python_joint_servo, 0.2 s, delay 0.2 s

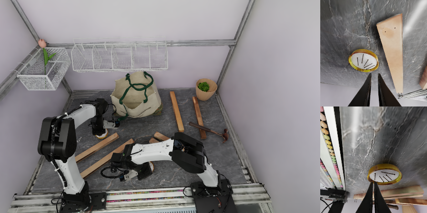R joints 75 118 85 -69 7 -32, 106 8 43, 6 -24 -97, 95 30 -2, 5. L joints -10 110 77 -58 -11 68, 343 277 56, 1 19 -98, -98 -21 -5, 12. Camera -135 -24 855, 63 -7 -77, -10 -99 2
right.servo_j([1.310, 2.062, 1.476, -1.203, 0.131, -0.560])
right.gripper.move(0.005)
left.servo_j([-0.170, 1.916, 1.348, -1.019, -0.186, 1.186])
left.gripper.move(0.012)

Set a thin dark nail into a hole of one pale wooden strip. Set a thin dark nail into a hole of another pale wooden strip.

right.servo_j([1.312, 2.062, 1.463, -1.201, 0.153, -0.562])
left.servo_j([-0.186, 1.966, 1.386, -0.985, -0.248, 1.565])
left.gripper.move(0.013)
